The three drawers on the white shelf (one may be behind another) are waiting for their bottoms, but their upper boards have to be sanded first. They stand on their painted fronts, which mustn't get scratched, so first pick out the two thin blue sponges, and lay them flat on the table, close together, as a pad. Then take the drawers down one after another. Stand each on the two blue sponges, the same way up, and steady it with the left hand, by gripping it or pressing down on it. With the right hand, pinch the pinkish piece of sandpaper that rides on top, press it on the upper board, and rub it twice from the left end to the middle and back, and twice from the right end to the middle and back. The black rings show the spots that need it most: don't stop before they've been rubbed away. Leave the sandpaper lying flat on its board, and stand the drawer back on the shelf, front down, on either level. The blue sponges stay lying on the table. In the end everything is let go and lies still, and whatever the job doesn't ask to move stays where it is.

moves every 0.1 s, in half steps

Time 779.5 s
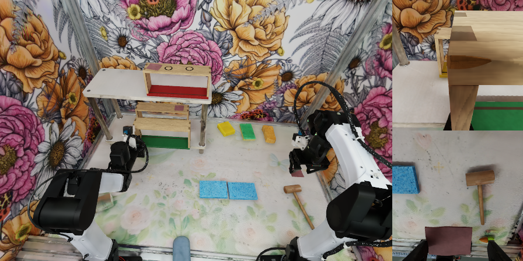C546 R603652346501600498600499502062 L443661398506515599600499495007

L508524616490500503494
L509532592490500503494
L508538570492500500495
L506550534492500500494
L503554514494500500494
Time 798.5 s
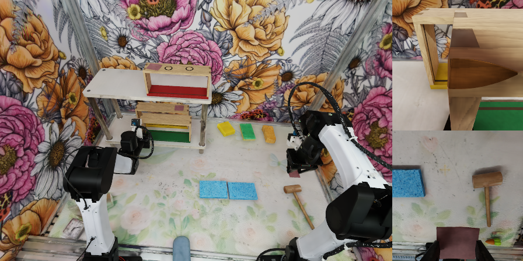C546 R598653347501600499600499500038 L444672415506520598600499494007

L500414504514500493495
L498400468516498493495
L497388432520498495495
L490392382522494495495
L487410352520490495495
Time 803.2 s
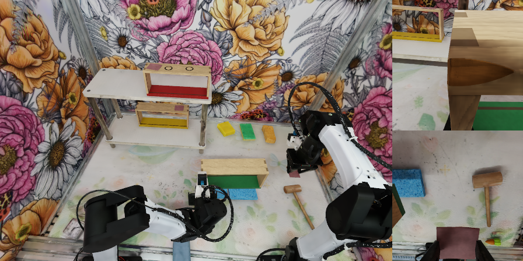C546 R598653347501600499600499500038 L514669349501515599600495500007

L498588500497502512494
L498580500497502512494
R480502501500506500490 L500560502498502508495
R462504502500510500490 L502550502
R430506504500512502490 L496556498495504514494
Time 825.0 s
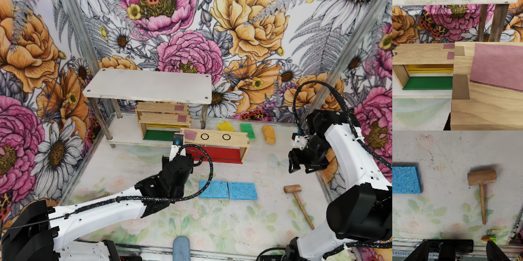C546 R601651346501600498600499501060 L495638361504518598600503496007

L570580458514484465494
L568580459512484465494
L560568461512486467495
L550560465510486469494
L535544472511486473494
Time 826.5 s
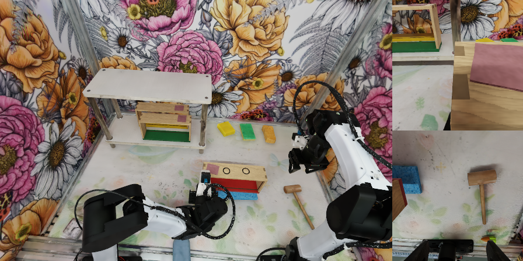C546 R601651346501600498600499501060 L515669350503518598600503496007

L496484500505494488495
L498486500504496492495
L500490500
L502494500
L502496500
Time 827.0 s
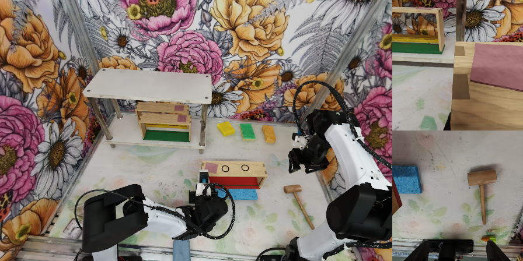C546 R601651346501600498600499501060 L514667350501516599600498500007

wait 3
L502514500500502500494
L502528500
L502554500
L498582498498502506494
R480504503500508500500 L494592496497502512494
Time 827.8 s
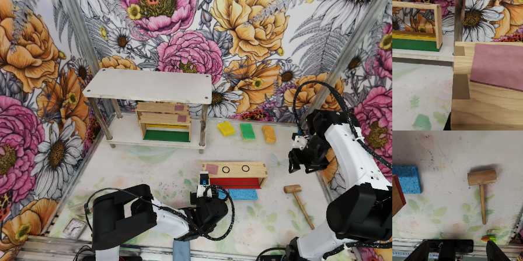C546 R601651346501600498600500501060 L516672350501515599600496500007

R460508504502516500500 L490586495495502514494
R422512508502522500500 L490564497497502510494
R392514511504524500500 L492554496498502506494
R368512513506526500500 L486562493495504516494
R358516511508528500500 L480574491489506529495
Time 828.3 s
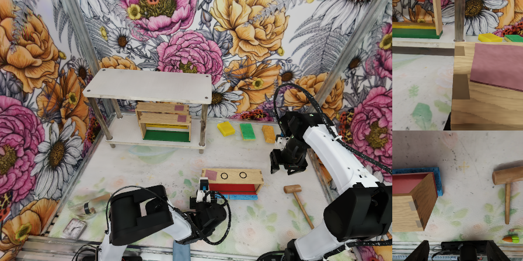C546 R582655346501600497600499495060 L515681350500516599600500500007

R350518512506530500500 L475580487486508539494
R348524512504530502500 L475582485482510543494
R347528516502530502500 L473586483480512547494
R345524522504528502500 L469594482479514553494
R345516522506526502500 L469592482479514553494
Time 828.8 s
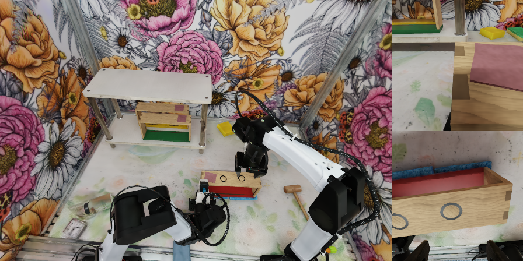C546 R551660346502600496599497487060 L514684350500518598600503499007

R349516520506524502500 L469592482479514551494
R367514515504522502500 L469590482479514553494
R382514512504518502500 L469590482479514553495
R408510511504514502500 L469588482479514553495
R424508508502510502500 L469588482479514553495
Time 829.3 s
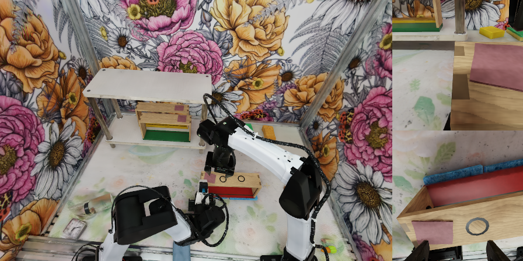C546 R527664348502600498598498480060 L514685349501518598600501499007

R448504505502508502500 L471582483481512553495
R462502502 L471576483481510553495
R478500499 L471576483481510555495
R486498499 L471576483481510555495
R490500499 L471576483481510555495
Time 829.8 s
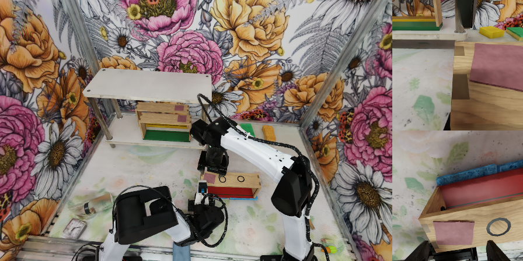C546 R522664349501600499597499478060 L514685349502518598600501498007

R492500498 L471576483481510555495
R492500498 L471576483481510555495
R490500499 L471576483481510555495
R492500498 L471576483481510555495
R494500498 L471576483481510555495
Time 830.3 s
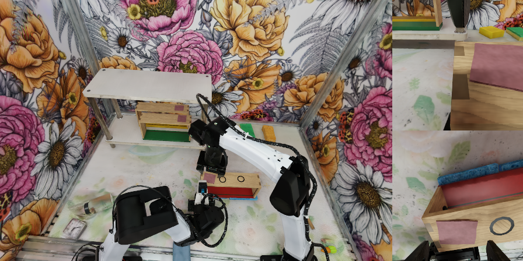C546 R521664349501600498597499478060 L514685349502518598600501498007

L471576483481510555495
L471576483481510555495
L471576483481510555495
R496508498502496500500 L471576483481510555495
R494514498504494502500 L471576483481510555495
R496518496502496500500 L471576483481510555495
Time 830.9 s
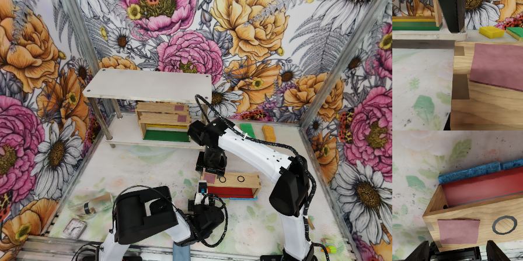C546 R520665348501600498598498478060 L514685349502518598600501498007

R500518498 L471576483481510555495
R500512502 L471576483481510555495
R502512502 L471576483481510555495
R502508502 L471576483481510555495
R500504504 L471576483481510555495
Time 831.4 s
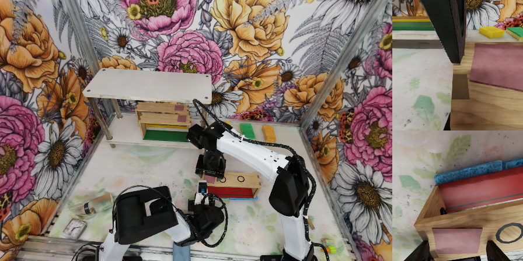C546 R520669347502600497598497479060 L514685349502518598600501498007

R500500504504498502494 L471576483481510555495
R502498502504498502494 L471576483481510555495
L471576483481510555495
L471576483481510555495
L471576483481510555495
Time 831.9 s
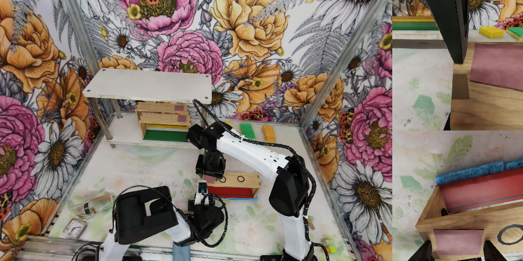C546 R520669347502600497598497479055 L514685349502518598600501498007

L471576483481510555495
R502496502 L471576483481510555495
R502496502 L471576483481510555495
R502496502 L471576483481510555495
R502496502 L471576483481510555495
R502496502 L471576483481510555495
L471576483481510555495
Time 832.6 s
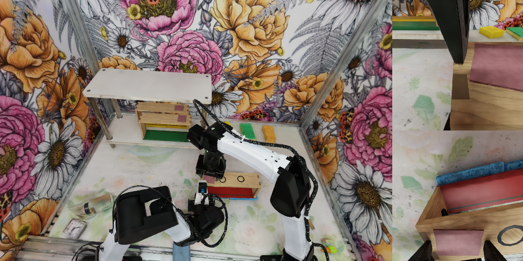C546 R520669348502600498598498479055 L514685349502518598600501498007

L471576483481510555495
L471576483481510555495
L471576483481510555495
L471576483481510555495
L471576483481510555495
L471576483481510555495
L471576483481510555495
L471576483481510555495
L471576483481510555495
L471576483481510555495
L471576483481510555495
L471576483481510555495
L471576483481510555495
L471576483481510555495
L471576483481510555495
L471576483481510555495
L471576483481510555495
L471576483481510555495
L471576483481510555495
L471576483481510555495
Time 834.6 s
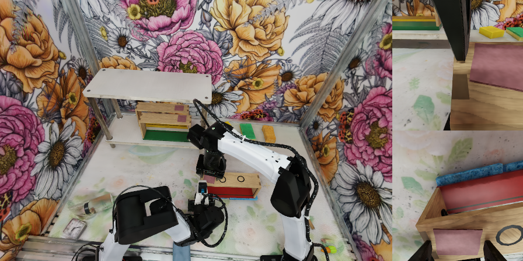C546 R521669348502600499598498479055 L514685349502518598600501498007

R500500500500500500479 L471576483481510555495
R500500500500500500479 L471576483481510555495
R500500500500500500489 L471576483481510555495
R500500500500500500491 L471576483481510555495
R500500500500500500491 L471576483481510555495
R500500500500500500491 L471576483481510555495
L471576483481510555495
L471576483481510555495
L471576483481510555495
L471576483481510555495
L471576483481510555495
L471576483481510555495
L471576483481510555495
L471576483481510555495
R500508496498470498490 L471576483481510555495
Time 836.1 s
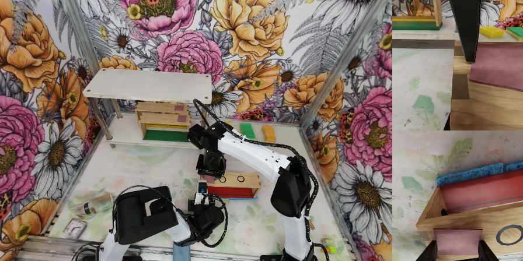C546 R521669348502600499598498480044 L514685349502518598600501498007

R500516494496440496490 L471576483481510555495
R516524491493450484490 L471576483481510555495
R533532486489472475490 L471576483481510555495
R555532487489488473490 L471576483481510555495
R577532486489494475490 L471576483481510555495
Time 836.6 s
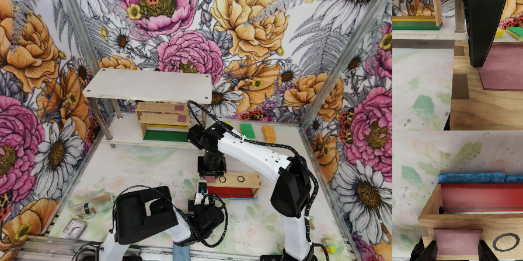C546 R521669348503600500600497501044 L514685349502518598600500498007

R597530483489496475490 L471576483481510555495
R617530480487498473490 L471576483481510555495
R615528486487500473490 L469574484481510555495
R610528488489500477490 L469574484483510555495
R602528491489498481490 L467574484483510555495
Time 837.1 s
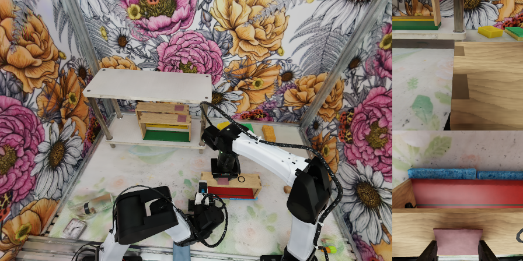C546 R535668346506600498600494502044 L514685349503518598600500497007

R600526491489498483490 L467574484483510555495
R594526493489500487490 L467574484481508555495
R588526496492500490490 L467576484481508555495
R520522503497500512490 L467574484481508555495
R454518510502498532490 L467574484483508555495
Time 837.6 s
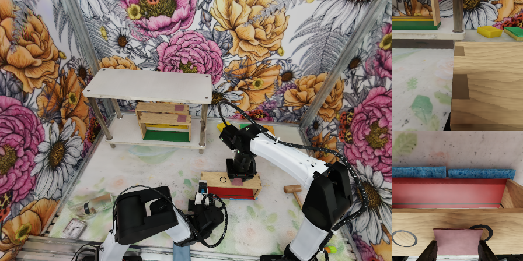C546 R547669345504600496600496501044 L514685349503518598600500497007

R425518512501498528490 L467574484483508555495
R419520512501498522490 L467574486483508555495
R422522508499500514490 L467574484481508555495
R430522510498504506490 L467574484483508555495
R434524511498506504490 L467574486483508555495
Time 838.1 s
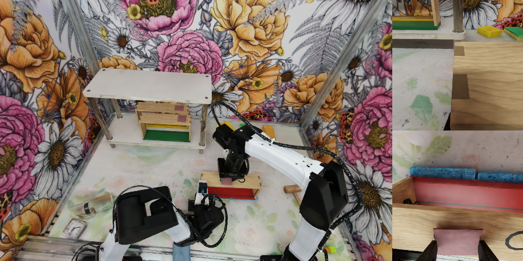C546 R536668346494600498600506504044 L514685349503518598600500497007

R434524509496504502490 L467574486483508557495
R436526507496504502490 L467574486481508557495
R436526507496504500490 L467574486481508557495
R436528505496506500490 L467574486481508557495
R434530505496506500490 L467574484481508557495
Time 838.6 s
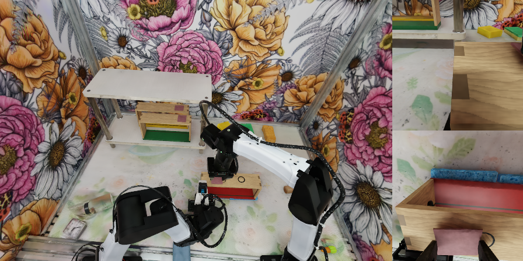C546 R527668346494600499600506504044 L514685349503518598600500497007

R438532503496506500490 L467574486483508557495
R442530503494506498490 L467574486483508557495
R442530503496504494490 L467574486481508557495
R442530505495504490490 L467574486481508557495
R508532498492504470490 L467574486481508557495
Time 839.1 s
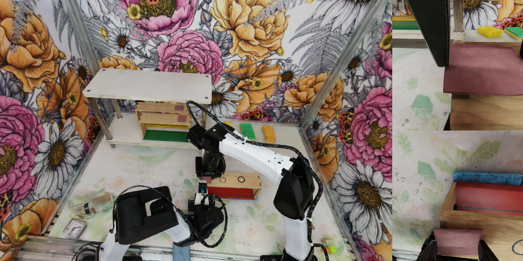C546 R517668347495600500600505504044 L514685349503518598600500497007

R574532492489506450490 L469574486481508557495
R604532491490506454490 L469574486481508557495
R606532491490504464490 L467574486481508557495
R606530495491504474490 L467574486481508557495
R614528494491504474490 L467574486481508557495
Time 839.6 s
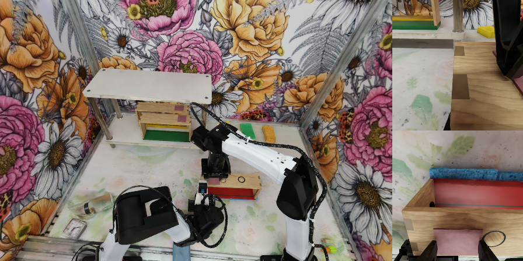C546 R527669346505600498600495503044 L514685349503518598600500497007

R610528494491502476490 L467574486483508557495
R604528495491500478490 L467574486483508557495
R598526495491498480490 L465574486483508557495
R596526495491498482490 L465574486481508557495
R592526495493500486490 L465574486481508555495
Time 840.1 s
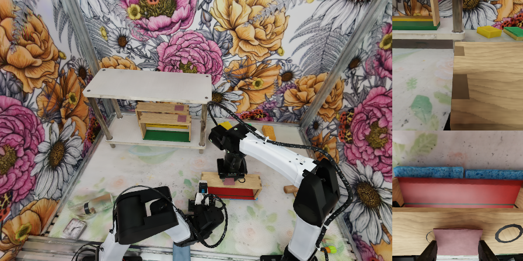C546 R541668345506600497600494502044 L515685349503518598600500497007

R590526495494502492490 L465574486481506555495
R522522505497500512490 L465574486483506555495
R455518514502498532490 L465574486483508555495
R421520514502498530490 L465574486483508557495
R415520512501498524490 L465574486483508557495
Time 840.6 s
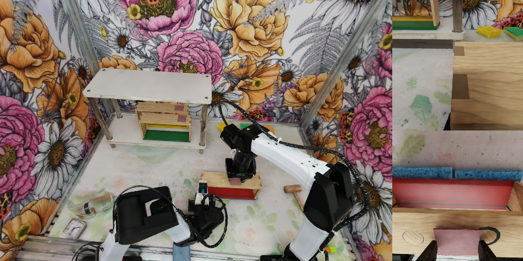C546 R544668346498600497600502502044 L515685349503518598600500496007

R414522510501500516490 L465574486483506557495
R428522510498502506490 L465574486483506555495
R432524511498504504490 L465574486481506557495
R434524509496506502490 L465574486481508557495
R436526507496506502490 L465574486481508557495
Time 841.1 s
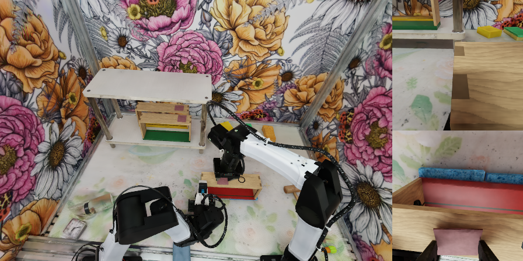C546 R532668346494600499600506504044 L514685349503518598600500497007

R436526507496506502490 L467574486481508557495
R436528505496504500490 L467574486481508557495
R434530505496504500490 L467574486481508557495
R436532503494504498490 L465574486481508557495
R442530503494506498490 L467574486483508557495
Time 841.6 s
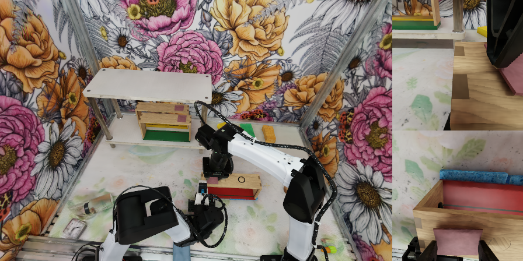C546 R523668347494600499600506504044 L514685349503518598600500497007

R442530503496506496490 L467574486483508557495
R440530503496504492490 L467574486481508557495
R478516503499504488490 L467574486481508557495
R520502503501506484490 L467574486481508557495
R536502502499508484490 L467574486481508557495
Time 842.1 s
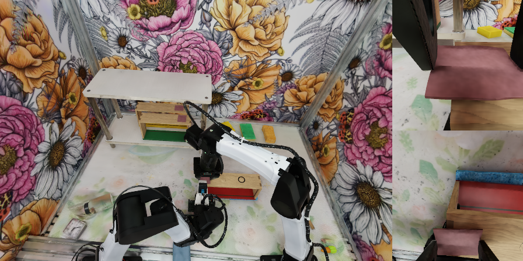C546 R516668346497600499600503505044 L514685349503518598600500497007

R530502504499506488490 L467574486481508557495
R518502505502506492490 L467574486481508557495
R512502509502506496490 L467574486481508557495
R510502509502506496490 L467574486481508557495
R510502509502506496490 L467574486481508557495
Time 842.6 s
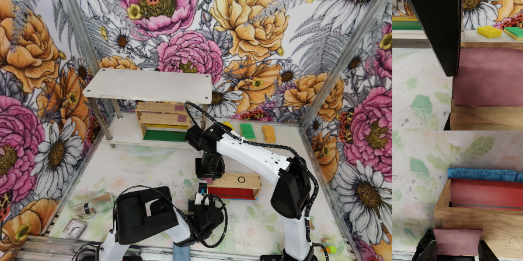C546 R519668346500600498600500504044 L514685349503518598600500497007

R508502508502506498490 L467574486481508557495
R504502506 L467574486481508557495
L467574486481508557495
L467574486481508557495
L467574486481508557495
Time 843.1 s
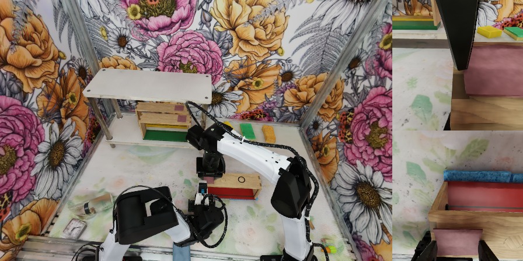C546 R520668347501600499600499502044 L514685349503518598600500497007

R506510500498502496490 L467574486481508557495
R512520497496504494490 L467574486481508557495
R528526495493504482490 L467574486481508557495
R544534490491502472490 L467574486481508557495
R573536486486500467490 L467574486481508557495
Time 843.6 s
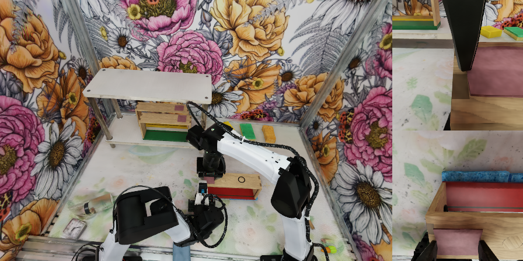C546 R520669347502600499600498500044 L514685349503518598600500497007

R603542483484500463490 L467574486481508557495
R627540480484500461490 L467574486483508557495
R643538477482500461490 L465574486483508557495
R637536475480498463490 L465574486483506557495
R629536473480496465490 L463574486483506557495
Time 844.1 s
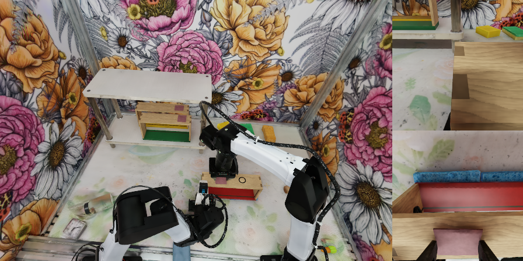C546 R533669347505600499600495497044 L515685349504518598600500496007

R619536476480494469490 L463576486483506555495
R615534476483492471490 L463576486483506555494
R603530479485492481490 L463576486483506555495
R591526483487494489490 L461576486483506555495
R524522493493494510490 L461576486483506555495
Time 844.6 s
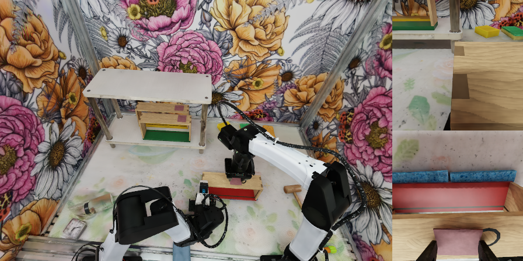C546 R547669346505600498600495496044 L515685349505518598600501495007

R454518504498492530490 L461576486483504555495
R418524504498490530490 L461576486483504555495
R402528503495492528490 L461576486483504555495
R392530503495492526490 L461576486483504555495
R382530504495492524490 L461576486483504555495
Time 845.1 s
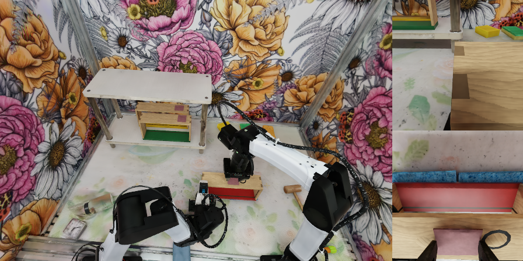C546 R543669346500600499600500497044 L515685349505518598600500495007

R394530503493494518490 L461574486483506555495
R398532503493494516490 L461574486483506555495
R402532501493494514490 L461572486483504557495
R402534499493494514490 L463572486483504557495
R402536497493494514490 L463572486483504557495
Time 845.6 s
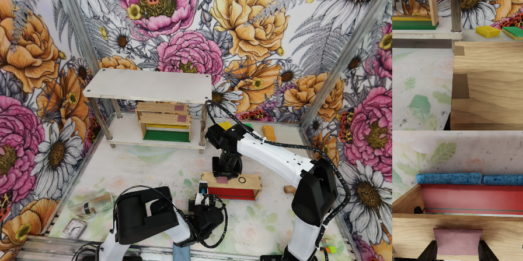C546 R533669347498600500600502498044 L515686349504518598600500496007

R402538495491496512490 L463572486483506557495
R404540495491496512490 L463572486483506557495
R402540495491496510490 L463572486483506557495
R412534494492496504490 L463574486483504557495
R420530496494496500490 L463572486483506557495
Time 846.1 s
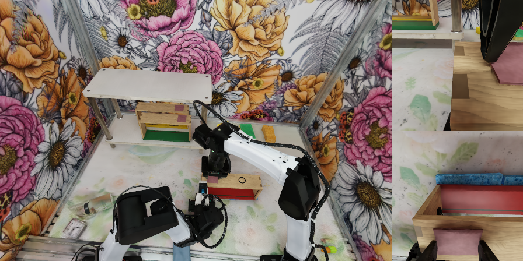C546 R523669348499600500600501499044 L515686349504518598600500496007

R485530489491498480490 L463572488483506557495
R553530481486500459490 L463572488483506557495
R589536479484500459490 L463572488483506557495
R609540474480498459490 L465574486481506555495
R621540472480498463490 L465574486481506555495
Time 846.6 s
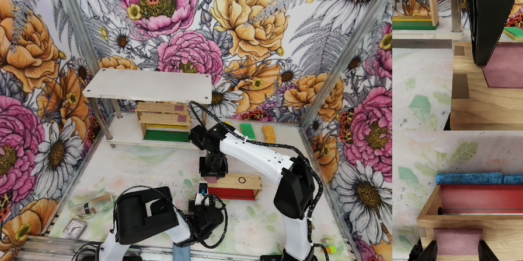C546 R524669347503600500600497498044 L515685349504518598600500496007

R633538471480496463490 L465572486483506555495
R629536473480494465490 L463572486483506557495
R621536474480494467490 L463572486483504557495
R615534474481494471490 L461574486483504555495
R611534472481494473490 L461574486483504555495
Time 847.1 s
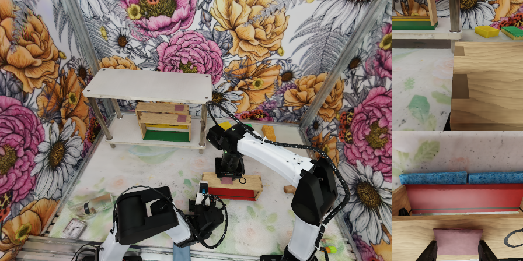C546 R539669347506600499600494497044 L515685349505518598600500495007

R601530477483494483490 L461574488483504555495
R589524481488494491490 L461574488483504555495
R522522491491492510490 L461574488483504555495
R454518500496492530490 L461574486483504555495
R416524502496490530490 L461574486483504555495
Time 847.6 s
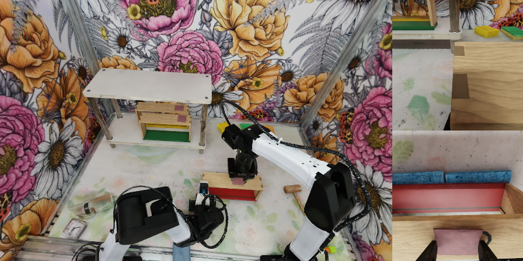C546 R549669346504600498600496496044 L516685349505518598600500495007

R402528503495492528490 L461574486483504555495
R390530502495492526490 L459574486483504555495
R382530504495492524490 L459574486483504555495
R394530503493494518490 L459574486483504555495
R400532503493494516490 L461572488483504555495
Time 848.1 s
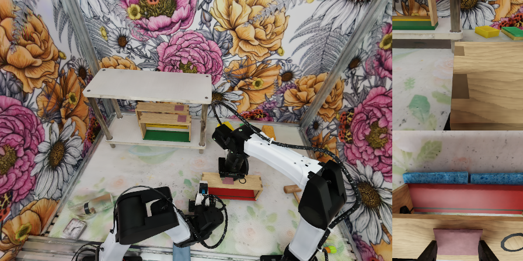C546 R538669347499600500600501498044 L515685349505518598600500495007

R402532501493494516490 L461574488483504555495
R402534499493494514490 L461574486483504555495
R402536497493494514490 L463574486481504555495
R400536497493496514490 L463572486481506555495
R402538495491496512490 L463572488481504557495
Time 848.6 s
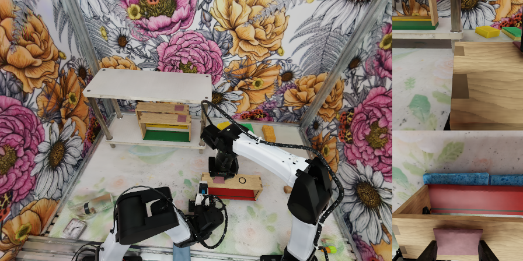C546 R529669347498600500600502499044 L515686349505518598600500495007

R402540495491496510490 L463572486483506557495
R412534496492496506490 L463572486481506557495
R418528498494496502490 L463572486481506557495
R456516496496498496490 L463572486481506557495
R498500496498500492490 L465572486481506557495
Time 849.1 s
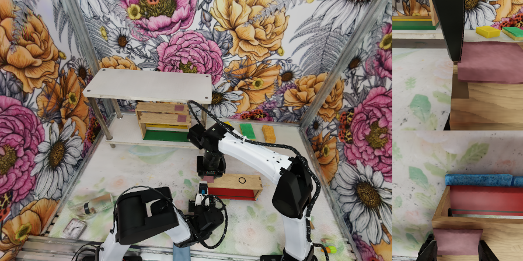C546 R519669348499600500600501499044 L515686349504518598600500496007

R514502493498500494490 L465572486481506557495
R512504493498500494490 L465572488481506557495
R506504494 L465572488481506555495
R504502494 L465574486481506555495
R504504492 L465572486481506555495
